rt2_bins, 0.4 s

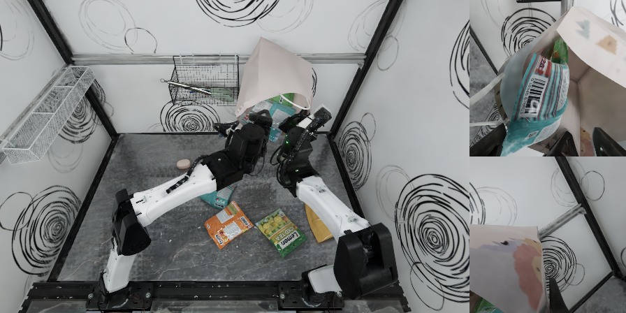R 438 -284 410, 90 -40 18, -26 -81 -52, 4. L 405 -152 384, 93 -35 -13, 11 -5 99, 87. Camera -128 -61 879, 64 0 -77, -1 -100 0

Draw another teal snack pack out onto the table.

0 128 128 128 128 128 128 251 128 128 128 128 128 128 15
